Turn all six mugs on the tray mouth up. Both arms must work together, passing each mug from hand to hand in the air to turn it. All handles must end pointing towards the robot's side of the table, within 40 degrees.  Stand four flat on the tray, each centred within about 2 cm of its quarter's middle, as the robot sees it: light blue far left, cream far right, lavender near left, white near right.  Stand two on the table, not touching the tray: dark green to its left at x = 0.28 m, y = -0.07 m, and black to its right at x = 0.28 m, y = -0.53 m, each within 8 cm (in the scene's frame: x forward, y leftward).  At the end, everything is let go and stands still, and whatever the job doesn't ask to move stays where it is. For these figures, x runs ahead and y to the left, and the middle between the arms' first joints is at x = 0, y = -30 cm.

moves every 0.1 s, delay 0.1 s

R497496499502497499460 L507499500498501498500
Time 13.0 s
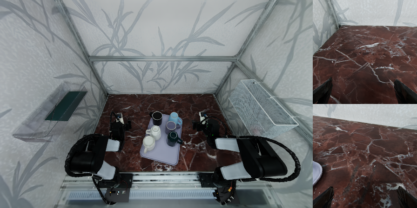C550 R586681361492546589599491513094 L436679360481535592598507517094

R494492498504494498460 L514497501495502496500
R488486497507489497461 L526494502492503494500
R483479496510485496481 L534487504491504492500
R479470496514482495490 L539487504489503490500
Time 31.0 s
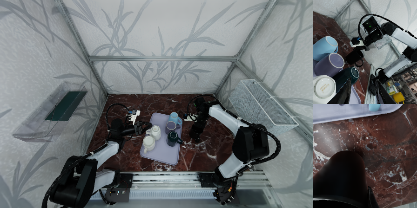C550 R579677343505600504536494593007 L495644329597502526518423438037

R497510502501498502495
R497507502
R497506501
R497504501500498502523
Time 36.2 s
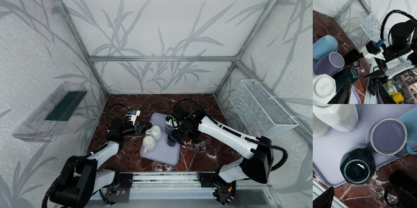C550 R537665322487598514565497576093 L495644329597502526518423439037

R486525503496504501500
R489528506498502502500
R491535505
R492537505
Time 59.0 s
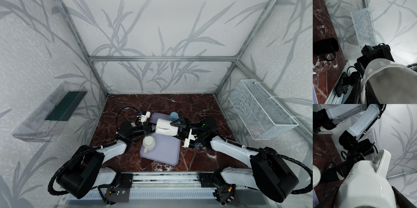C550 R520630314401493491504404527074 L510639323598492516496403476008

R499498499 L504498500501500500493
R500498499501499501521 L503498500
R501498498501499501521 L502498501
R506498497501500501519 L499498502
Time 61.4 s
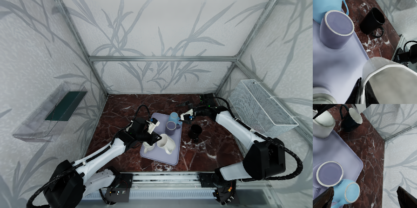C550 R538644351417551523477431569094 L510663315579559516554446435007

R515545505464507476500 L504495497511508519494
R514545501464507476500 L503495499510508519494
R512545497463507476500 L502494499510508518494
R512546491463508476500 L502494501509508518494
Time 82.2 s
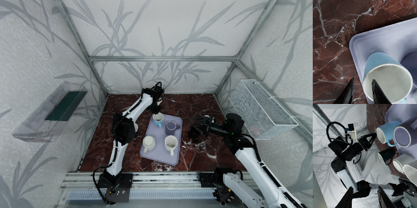C550 R555635330416522549498590456037 L500669368506598517586503450028

L505494482492502503500
L513502475492502504540
L522505470492503503540
L529511466493502503540
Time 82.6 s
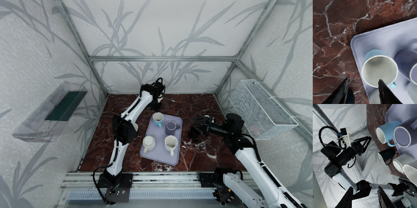C550 R555635330416522549498590456037 L502659366508598518586503448057

L531510466494502502527
L530512468496501501517
L529513469497500501500
L529513471
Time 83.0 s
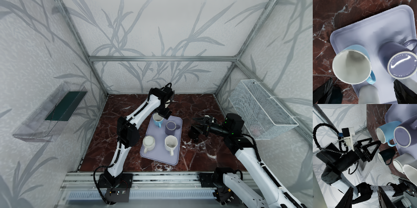C550 R555635330416522549498590456037 L513662355507599513583502444093

L529510476500499499500
L520507484
L515507489501498499500
L511508491
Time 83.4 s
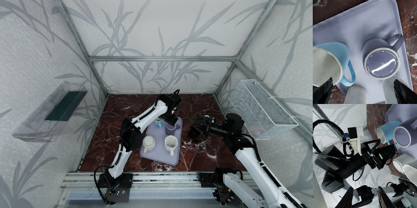C550 R555635330416522549498590456037 L522666347507599511581501442093

L511508492
L511507491501499500500
L509506493
L505507495
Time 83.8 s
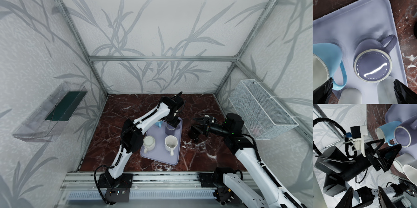C550 R555635330416522549498590456037 L526668344508599511581500442093

L503508496
L503507497
L504507496501499501500
L503507496
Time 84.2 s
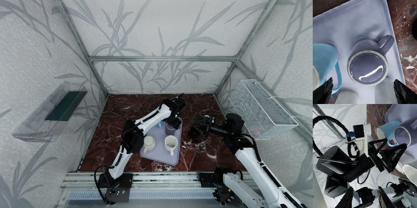C550 R555635330416522549498590456037 L528670343509599512581500442093

L501506497
L499504498
L498502500
L498502499
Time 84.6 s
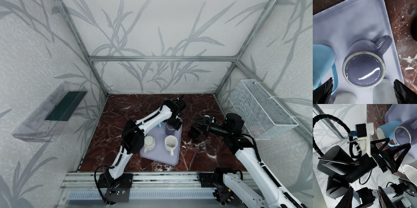C550 R555635330416522549498590456037 L529672342509599512581500442093

L497501499
L497501499
L498501499
hold
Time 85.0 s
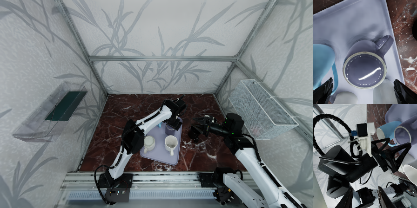C550 R555635330416522549498590456037 L529672342508599512582500442093

hold
hold
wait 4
L501506500
L502512501
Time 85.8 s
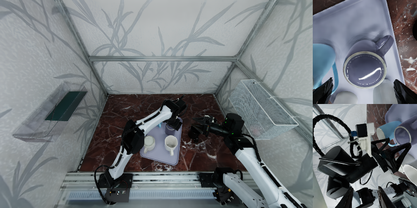C550 R555635330416522549498590456037 L529672342508599513582501442093

L504521503
L506527505
L507530507
L507531508
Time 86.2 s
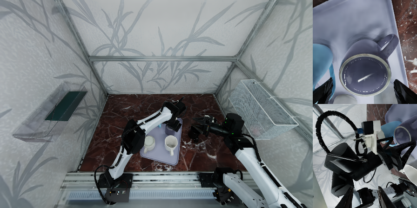C550 R555635330416522549498590456037 L528677342507599512582501442093

L507526508
L506524507
L505520506
L503518505
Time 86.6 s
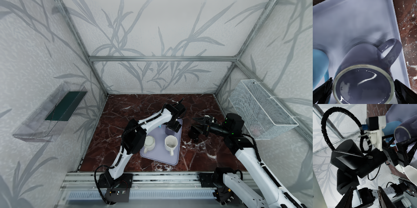C550 R555635330416522549498590456037 L530680343509599514582501442093

L501517503499500501460
L500517502498500502460
L500515502498500502460
L500513502498500502460
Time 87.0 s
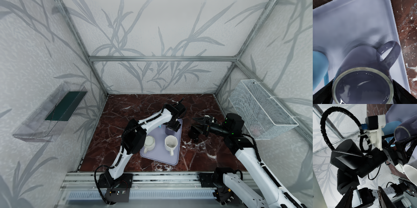C550 R555635330416522549498590456037 L530681344510598514582500442081

L500507502498500502460
L500501502
L500491502
L502481503
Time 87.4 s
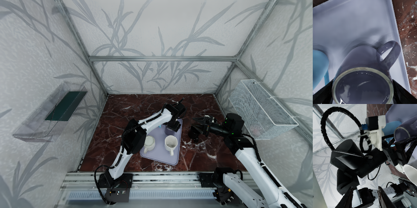C550 R555635330416522549498590456037 L530680343509599513582501442082

L506474505501500496490
L508473504503500492490
L509474502504500486490
L511466503507499479490
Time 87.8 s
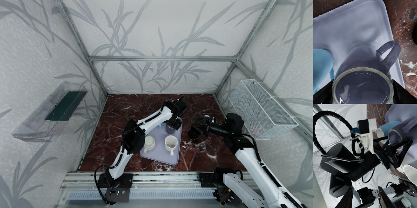C550 R555635330416522549498590456037 L530674343510598514582500442082

L514456507510499472490
L519451512512499467490
L518452517513499464490
L516455519514500464490
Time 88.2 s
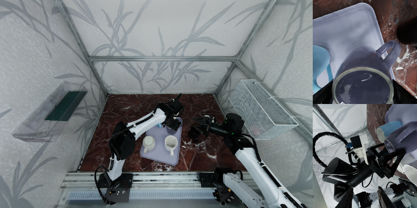C550 R555635330416522549498590456037 L530667340527594519581488443082

L514456517514501464490
L514453516515502463490
L512448515516503462490
L510444514517504461490
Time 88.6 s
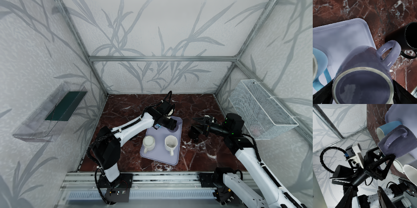C550 R555635330416522549498590456037 L527662340548584525578472443082

R494501496502496501500 L506440511517505460490
R488503492504493502500 L504438507518506460490
R480505485506488504500 L500434501518508460490
R473510479506484505500 L498431496519510460490
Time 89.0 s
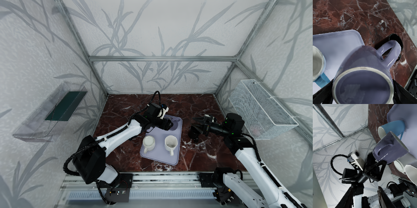C550 R554634329415520548498591459037 L522657339568566531569456442082

R469512474506481506500 L498429489520513461490
R468509472508479506500 L497428483521514461490
R469509473509479506500 L499430476521517463490
R472508475508480506500 L499434472521517464490
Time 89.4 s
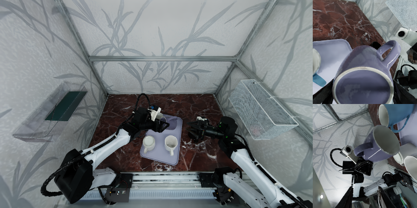C550 R545637322406513532501593465037 L516649333585542532552442437082

R481506481506486505500 L503440479520515471490
R485504484505489504500 L504445478520515474490
R488504485505491503500 L503448479520514476490
R489507486503491502500 L501453479520513477490
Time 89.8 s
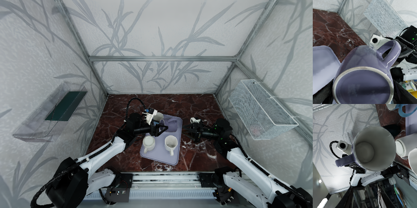C550 R539638317402507519501596472037 L516642326595520525532437430082

R493509489501494501500 L500457481519511479490
R496508493499496501500 L500458484519510481490
R498508494 L500460486519509483490
R498509495498498500500 L500463487518508484490
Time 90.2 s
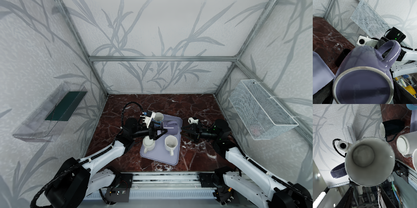C550 R537637315401505515501597476037 L516639321598506519518437425082

R498510494497498500500 L500468490516506487490
R498511495497498499500 L500474491515506488490
R499509496497499499500 L501477491514506489490
R499505498 L501480490514506489490
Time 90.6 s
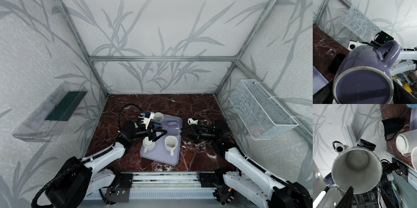C550 R536638315401505513501597475037 L515635318599498515511440421082

R500504498 L501480491513505490490
R500502499 L500478494513504492490
L500478495512503493490
L500480496512503494490
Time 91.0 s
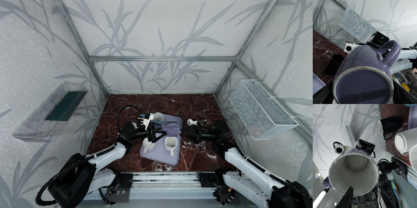C550 R536639314401505513502596474037 L515635317599493512506441419082

L500481497511502494490
L501481498511502494490
L500483498510501495490
L500485499508501495490
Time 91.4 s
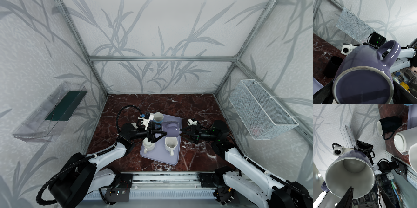C550 R536640314401506513502596473037 L515634316599491510503444418082

L500486500507500496490
L500488500506500497490
L500492501503500498490
L500494501
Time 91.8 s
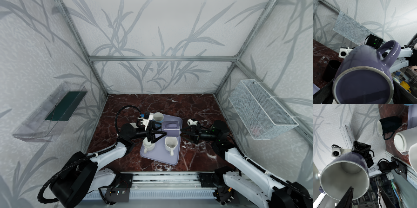C550 R536640314401506513502596473037 L515631315599487508501448415081

L500498502
hold
L500502502
L500502501
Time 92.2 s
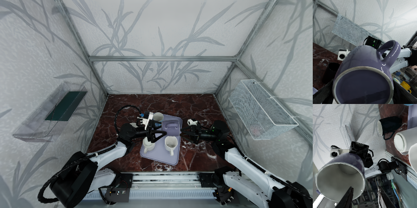C550 R536640314401506513502596473037 L515630315599486508500450414081

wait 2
R495499501
R491498502
R482498502
R476497505
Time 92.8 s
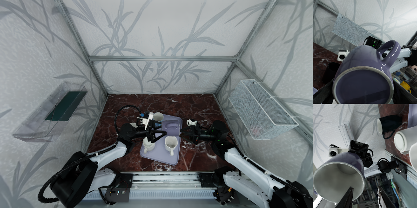C550 R534640313401506511503596473037 L515630315599486508500450414081

R475496506
R477494508502503502500
R484493509503504502500
R488492509502504502500
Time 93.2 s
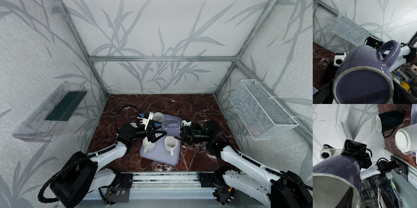C550 R527641312401507509505596472037 L516630315599486508500449414081

R494491508502504502464
R496492506502503502464
R498495505501502502486
R499495505503501501495 L500498502
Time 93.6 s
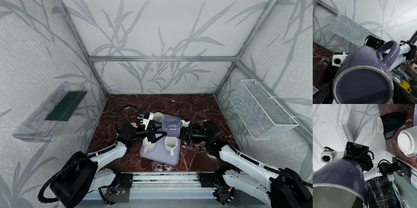C550 R525641313401507512504596472006 L516631315599487507500450413082

R499495505503501501495 L500498501
R498495505503501501495 L500498501
R499495504503501501495 L499498502499499499514
R500495504503501501495 L498498502499499499513
R505495503503501501495 L493499501499499499512
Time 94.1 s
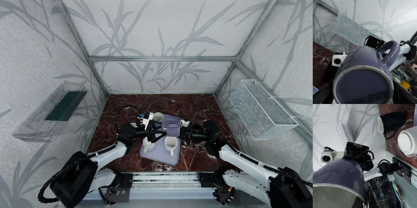C550 R525641314401507512504596472006 L515630316599486508500450414087

R508494500503500502495 L489504499
R515493498502499502495 L481506495501501502500
R522493497 L474509493501502503500
R522497497503498499495 L476520491500502508500
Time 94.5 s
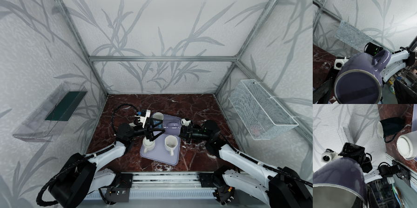C550 R527641316401507516503596473006 L512626318598482512502449414093

R518502493504495495495 L481531491498502514500
R512509493505493490495 L489545493497500520500
R509509496506493486495 L493558497495497525500
R506507500509492483495 L496570500494496529500
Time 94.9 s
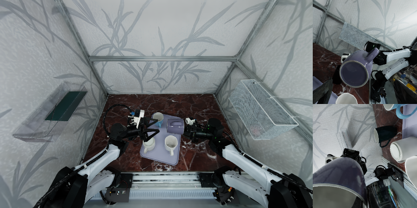C550 R533643319403514518509597476006 L505626317598488516508454412093

R505511501509492480495 L496575502493495532500
R506519504506491477495 L493572501493496534500
R508524505505491475495 L491569496493497534500
R510523507504490474495 L487565491493499535500
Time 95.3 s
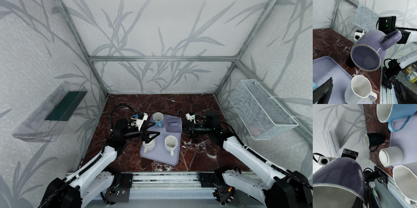C550 R534645323407532516530595487006 L504639320596512525527456415093

R511521506503490474495 L486564485493500535500
R512519506502489475495 L484559481492502535500
R512518506501488476495 L482556479492503535500
R511517506500487476495 L480552479492503534500
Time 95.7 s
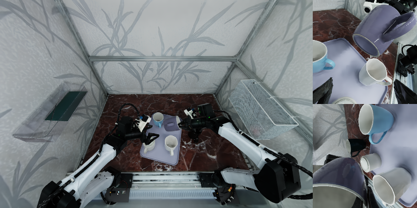C550 R536651330417554514553584495006 L501650321588537529543462418093

R511516506499487476495 L479550478491503534500
R511515506499488476495 L478550478490503535500
R509515504498488476495 L477547478489503535500
R509516502497488476495 L476544478489503535500
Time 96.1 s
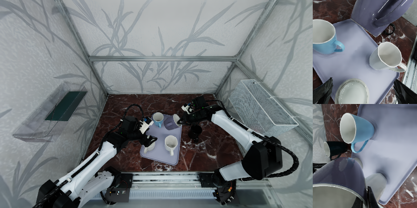C550 R539657339436576510577564507006 L497659320571564531556476421093

R509516502497489476495 L474541478489503535500
R509516502498490476495 L474539479489503535500
R508516501498491476495 L473536479489503535500
R507516501499492476495 L474532479489503531500
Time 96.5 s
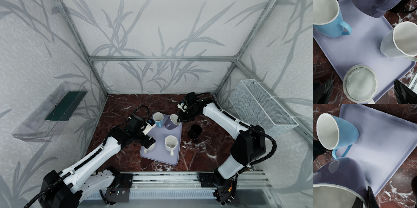C550 R541663346457590508589541518006 L493665319549582530564490423093

R506515501499493477495 L476528479489503527500
R507511496498495483495 L479524480490504520500
R507509495498496485495 L483520480490504515500
R506507494499497486495 L486517480491505510500
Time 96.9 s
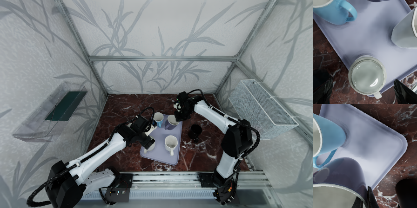C550 R541668350477597510594519528006 L489668318531591528566501425093

R503506495499497487495 L489515480491505508500
R502505493498498489495 L492515481491506507500
R503505493497498491495 L492515480491506506500
R503505493497499492495 L493513482491505505500
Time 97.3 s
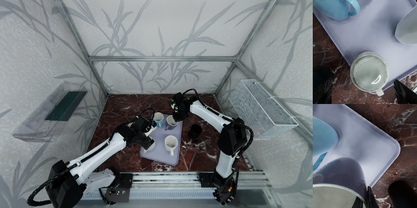C550 R540670352489598514594506533006 L488670318528592527566502425093

R502505493497499492495 L494510486493504504500
R501504492497500493495 L496508489495503503500
R502502490496500496495 L498506493497502501500
R504500489495501497495 L500504495
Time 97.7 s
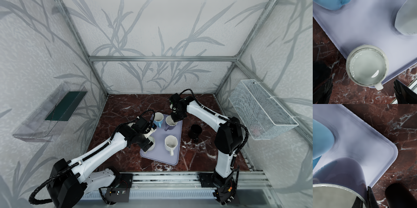C550 R539672353495599516593499536006 L486672315524595522563501423093

R505499489495502499495 L500503497
R505499489495502499495 L500502499
R504500488494502499495
R504500489495502499495
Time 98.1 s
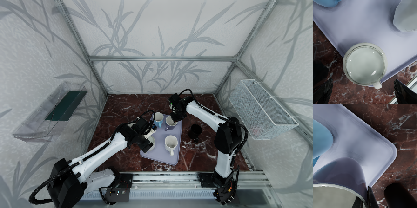C550 R540672353496599516593498536006 L486672313524595520563500422093

R503499491496502500495
R501500494497502500495
R500499496 L501499501
R499499498 L501499501
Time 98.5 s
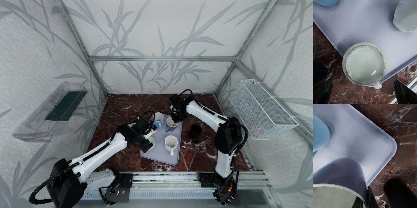C550 R541672351498599513594497535006 L486673313524595520563500422093

L501498501
L501498502
L501498502
L501498502
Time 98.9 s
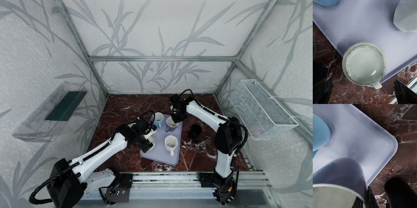C550 R541672350498599512594498534006 L486673313524595520563500422093

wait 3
L501499501500501500500
L502499502500502500500
L505503503
L507508505500503500500
L510517507500504500500
L511526508499504500500
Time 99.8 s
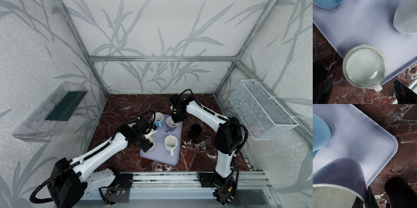C550 R541672351498599512594498534006 L487673314525595521562501422093

L511531506499503500500
L510530505
L509522505
L507515505
